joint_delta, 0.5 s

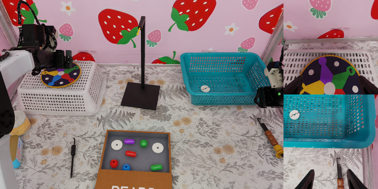R joints -22 99 72 -32 -12 -20, 410 -429 128, 55 2 -84, 3 -100 0, 58. L joints 4 120 99 -19 5 5, 583 331 171, 77 -3 -64, -5 -100 0, 94. Camera -119 0 714, 69 1 -73, 1 -100 0

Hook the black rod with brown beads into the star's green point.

R429477399572443413499 L500500500500500500501
